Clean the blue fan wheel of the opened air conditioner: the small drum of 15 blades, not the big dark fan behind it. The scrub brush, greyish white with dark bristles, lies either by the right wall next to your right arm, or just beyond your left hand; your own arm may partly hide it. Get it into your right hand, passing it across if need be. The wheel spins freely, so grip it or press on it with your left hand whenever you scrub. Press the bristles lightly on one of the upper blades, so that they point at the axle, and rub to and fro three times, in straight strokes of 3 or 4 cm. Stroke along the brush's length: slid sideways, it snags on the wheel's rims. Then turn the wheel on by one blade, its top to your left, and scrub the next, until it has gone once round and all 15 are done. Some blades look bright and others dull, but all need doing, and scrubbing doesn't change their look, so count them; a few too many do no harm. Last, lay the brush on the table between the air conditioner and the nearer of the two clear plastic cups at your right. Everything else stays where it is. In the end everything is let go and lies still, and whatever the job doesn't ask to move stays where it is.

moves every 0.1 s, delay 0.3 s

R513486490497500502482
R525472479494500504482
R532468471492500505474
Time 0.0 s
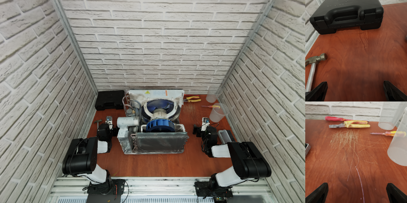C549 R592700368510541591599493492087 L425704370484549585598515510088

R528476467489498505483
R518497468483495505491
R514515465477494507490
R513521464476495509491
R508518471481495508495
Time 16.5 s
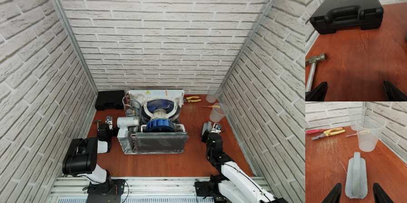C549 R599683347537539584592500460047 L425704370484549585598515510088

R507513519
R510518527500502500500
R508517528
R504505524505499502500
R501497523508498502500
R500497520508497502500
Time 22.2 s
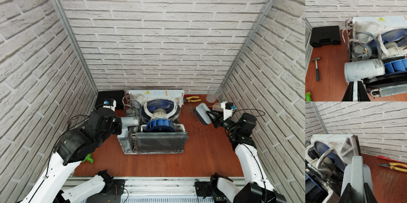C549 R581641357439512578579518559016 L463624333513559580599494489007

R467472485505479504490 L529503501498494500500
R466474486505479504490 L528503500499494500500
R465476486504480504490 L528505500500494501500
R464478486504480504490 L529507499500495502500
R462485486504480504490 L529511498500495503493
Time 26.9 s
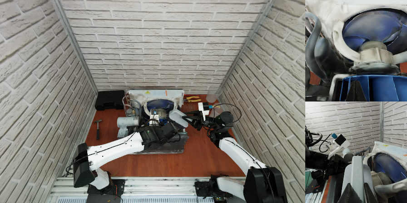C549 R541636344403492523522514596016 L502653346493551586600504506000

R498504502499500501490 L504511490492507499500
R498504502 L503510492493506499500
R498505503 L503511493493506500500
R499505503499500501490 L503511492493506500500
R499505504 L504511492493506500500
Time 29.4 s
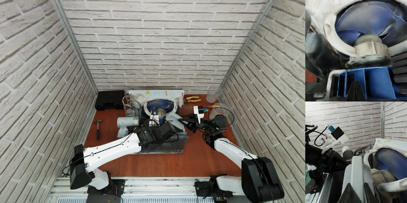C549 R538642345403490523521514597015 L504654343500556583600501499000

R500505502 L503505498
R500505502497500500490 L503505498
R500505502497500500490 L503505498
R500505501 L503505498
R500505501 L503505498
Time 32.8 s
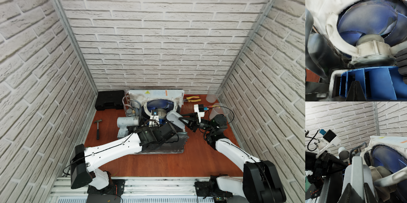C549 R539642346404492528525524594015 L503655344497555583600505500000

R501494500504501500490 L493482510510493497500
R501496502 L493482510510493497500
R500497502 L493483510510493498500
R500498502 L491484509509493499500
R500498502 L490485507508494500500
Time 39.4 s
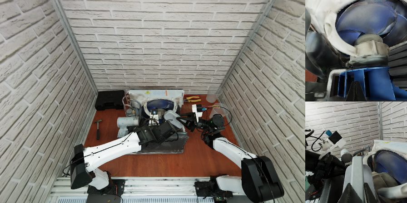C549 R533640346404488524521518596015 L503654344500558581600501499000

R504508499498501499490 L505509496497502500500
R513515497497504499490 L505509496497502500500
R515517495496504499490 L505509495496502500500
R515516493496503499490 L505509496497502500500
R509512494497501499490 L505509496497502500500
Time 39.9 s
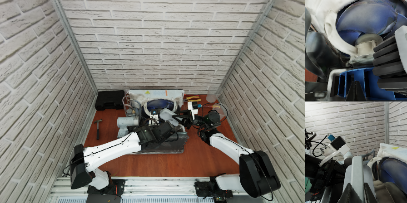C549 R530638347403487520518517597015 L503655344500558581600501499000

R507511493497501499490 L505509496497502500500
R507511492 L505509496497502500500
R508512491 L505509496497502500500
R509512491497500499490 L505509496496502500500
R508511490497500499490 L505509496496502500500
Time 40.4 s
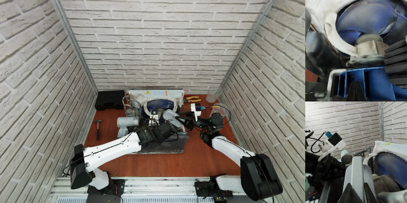C549 R534640347404488525522518596015 L503655344500558581600501499000

R506510490 L505509496497502500500
R503509492 L505509496497502500500
R502508493 L505509496497502500500
R501508494 L505509496496502500500
R501508494 L505509496496502500500
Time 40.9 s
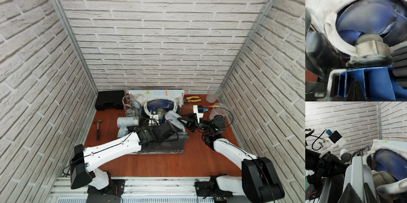C549 R537641346404488527525519595015 L503655344500558581600501499000

R501508494 L505509496497502500500
R501507495 L505509496497502500500
R500506496 L505509496497502500500
R499506497 L505509496497502500500
R499505498 L505509496497502500500
R499505498 L505509496497502500500
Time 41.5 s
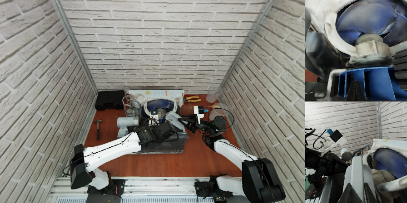C549 R538642345404488527525519595015 L503655344500558581600501499000

R499505499 L505509496497502500500
R499505499 L505509496496502500500
R499505499 L505509496496502500500
R499504499 L505509496497502500500
R499504499 L505509496497502500500
R499504499 L505509496497502500500
R499504500 L505509496497502500500
R500504500 L505509496497502500500
R500504500 L505509496497502500500
R499504500 L505509496496502500500
R499503500 L504509496496502500500
R499503500 L505509496496502500500
R499503500 L505509496497502500500
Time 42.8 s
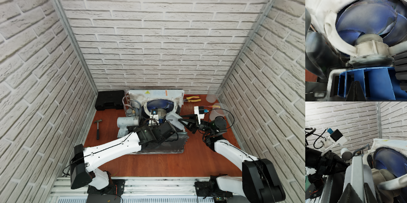C549 R538642344404488527525519595015 L503654344500558581600501499000

R499503500 L505509496497502500500
R499503500 L505509496497502500500
R499502500 L504509496496502500500
R499502500 L504509496496502500500
R499502500 L505509496496502500500
R499502500 L505509496497502500500
R499502500 L505509496497502500500
L505509496497502500500
L504509496496502500500
R499502500 L504509496496502500500
R499502500 L504509496496502500500
R504493500 L505509496497502500500
R508486500 L505509496497502500500
R508484500 L505509496497502500500
R504485500 L503509496497502501500
R501485501503500501490 L502508497498501501500
R500485501504501502490 L502503500501500501500
R501485501505501502490 L501499502503499501500
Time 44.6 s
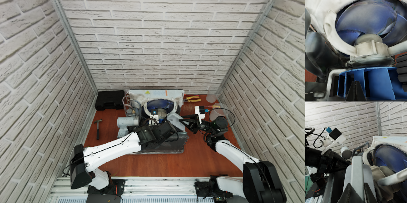C549 R540643344404491527524524594015 L503654344500558582600501499000

R501485501505501502490 L501496504505498501500
R501485501505501502490 L500494506507497501500
R501485501505501502490 L500491507509497501500
R501485501505501502490 L500488509510496501500
R501485501505501502490 L499486510511495500500
R501485501505501501490 L499485511512494500500
R501486503506502501490 L498486511511495499500
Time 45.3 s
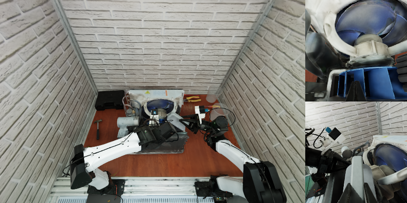C549 R539643344404491527524525594015 L504654343500557582600502499000

R501486503506503501490 L497487511510495500500
R501489503505503501490 L496488511509494500500
R501491503504503501490 L494488511509494500500
R501492503504503501490 L494488511509494500500
R501494502503503501490 L494488511509494500500
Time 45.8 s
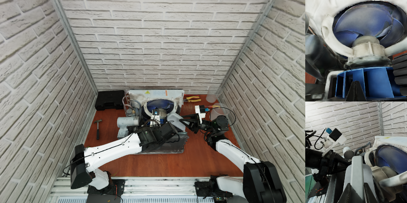C549 R539642344404491525522524595016 L505653344501555583600502497000

R501496501502502501490 L494489510508494500500
R500498501 L493489509507494500500
L492490507507494500500
L492490505506495500500
L493491504505496500500
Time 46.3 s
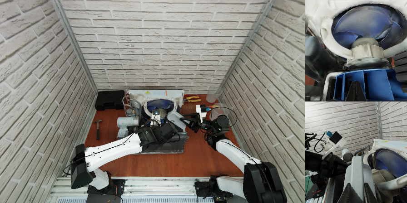C549 R540639344404489527524521595016 L506653344501553585600501498000

L494492503503497500500
L496494502
L498495501
L498496500
L499497500
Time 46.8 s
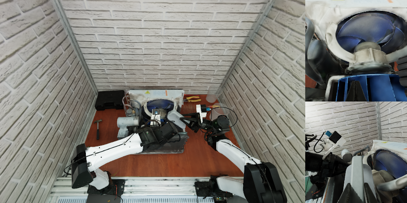C549 R540639344404489527525521595016 L505652346498549587600502501000

L499497500
L499497500
L500497499
L500497499
L501498499
hold
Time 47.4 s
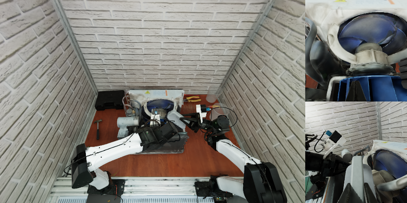C549 R539639344404489527524521595016 L504651346497549587600503502000

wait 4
R500500499 L513493500502506499500
R500500499 L525487501504512499500
R501500498 L532491497501517499500
R501500498 L536497493497521499500
R501500498 L527508488491519499500
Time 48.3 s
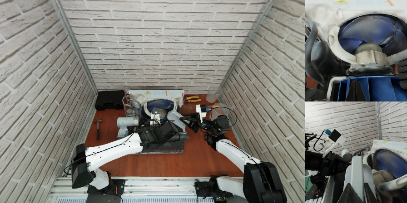C549 R539639345404489527524521595016 L505650346498548588600503501000

R501500497499499499490 L518515486488515500500
R501500497 L511512489491510500500
R501500497 L507507492494507500500
R501500496 L499507494496502501500
R501499496 L492508496496498501500
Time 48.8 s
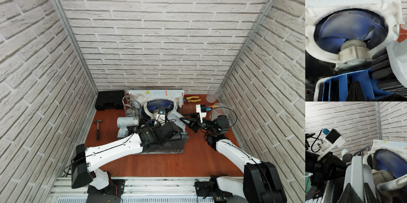C549 R539640345404489527524522595016 L513652344513554583599501484000

R501500497 L484512496495494502500
L478515495494491502500
R500504500 L477517494493491503500
R499506500 L477520493492491504500
R496512500499499500490 L483518494493494504500
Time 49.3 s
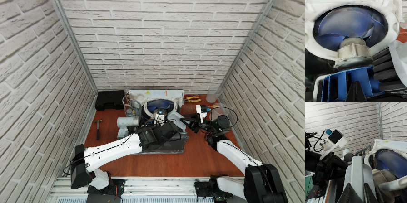C549 R539639343404490526523522595016 L511652343511555582599498488000

R492519500 L490516494494497504500
R493518501 L495515494495500503500
R495514502 L498513495495501503500
R493503505501500500490 L500512496496501502500
R487498507502499500490 L500512496496502502500
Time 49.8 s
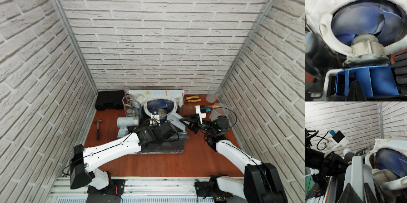C549 R538642343403490524521523595016 L505654343503558581600499497000

R481495509503498500490 L501512496496502502500
R478493511502498501490 L501511496496502502500
R478493512501498501490 L501510496497502502500
R479494513500499501490 L501510497497502502500
R492501510499501500490 L502509497497502502500
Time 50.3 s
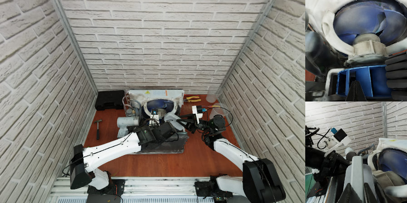C549 R534641343403489521518520596016 L504654343502558581600500498000

R505508507497504500490 L503508497497502501500
R515514504496506499490 L504508497497502501500
R519517500496506499490 L504507497497502501500
R522518497495506499490 L504508497497502501500
R521517495496505499490 L504508497497502501500
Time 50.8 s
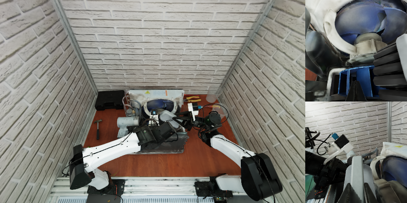C549 R530638344402488518516518597016 L503654343501559581600501498000

R507510498497501499490 L504507497497502501500
R494503501499498500490 L504507497497502501500
R484498505500496500490 L504507497497502501500
R479494507501496500490 L504507497498502501500
R477493509501496500490 L504507497
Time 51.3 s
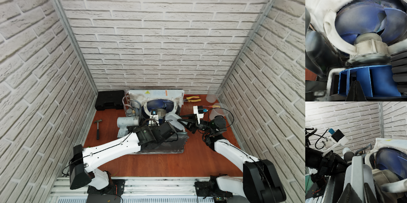C549 R536642344404489525522520595016 L503654343501558581600500498000

R478494510500497500490 L504507497
R492502509498501500490 L504507497
R505508506497503500490 L504507498
R515514503496505500490 L504507498
R519517500496506500490 L504506498
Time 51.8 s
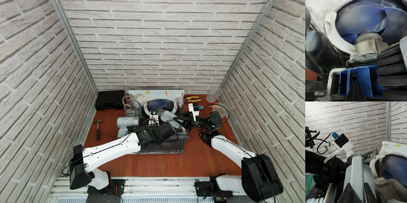C549 R530638344402488517515517597016 L503654343501559581600501498000

R521518497495506499490 L504507497
R520517494496505499490 L504507497
R507510497497501499490 L504507497497502500500
R495504502498498500490 L504507497497502500500
R485498505499497500490 L504506497497502500500
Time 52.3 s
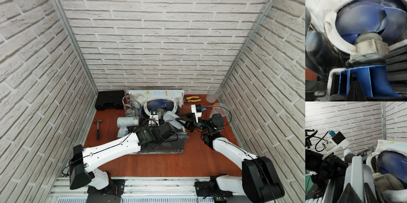C549 R535641344403489524521519596016 L503655343501558581600501498000

R480495508500496500490 L505506497497502500500
R477493509500496500490 L505506497497502500500
R478494511500497500490 L505506498
R492501509499501500490 L505506498
R505508506498503500490 L505506497
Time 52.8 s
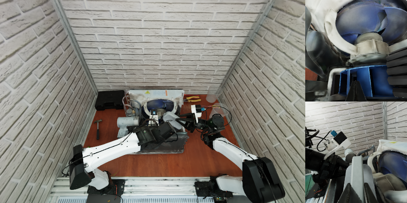C549 R533640344403489520518519597016 L503655343501558581600501499000

R513513503497505500490 L505506498
R515515501496505500490 L505506497
R515515499496505499490 L505506497
R510512499496503499490 L505506498
R508511498497502499490 L505506498
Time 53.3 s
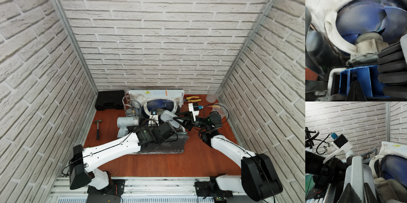C549 R531639344403488520517518597016 L503655343500559581600501499000

R508511498497502499490 L505506497
R509511498497502499490 L505506497
R510512497497502500490 L505506498
R509511497497502500490 L505506498
R507510498 L505506497
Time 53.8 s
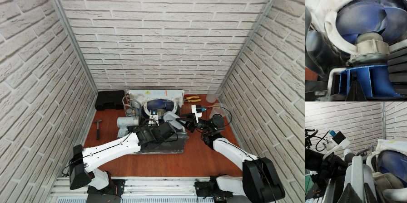C549 R535641344403489523521520596016 L503655343501559581600501499000

R504508498 L505506497
R502508499 L505506498
R502507499 L505506498
R502507499 L505506497
R502507499 L505506497
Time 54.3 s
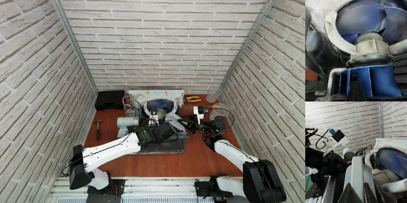C549 R537642343404489525523520595016 L503655343501559581600501499000

R501507499 L505506498
R500506499 L505506498
R500506500 L505506497
R500506500497499499490 L505506497
R500505500 L505506497
R499505501 L505506498
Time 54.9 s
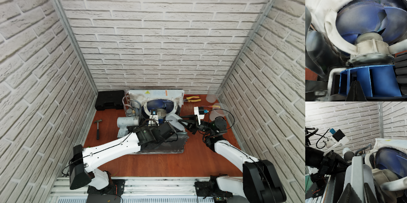C549 R537642343404488525523520595016 L503655343501559581600501499000

R499505501 L505506498
R500505501 L505506497
R499505500 L505506497
R499504500 L505506498
R499504501 L505506498
R499504501 L505506497
R500503500 L505506497
R500503500 L505506498
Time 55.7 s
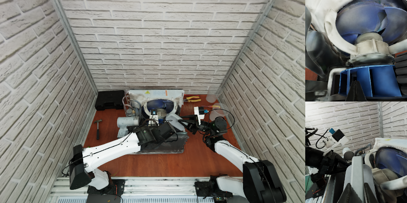C549 R538642343404489526523521595016 L503655343501558581600501499000

R500503500 L505506498
R499503500 L505506497
R499503500 L505506497
R499502500 L505506497
R500502500 L505506498498502500500
R500502501 L504507498497502501500
L504507497497502501500
L504507497497502501500
L504507497497501501500
L504507497497502501500
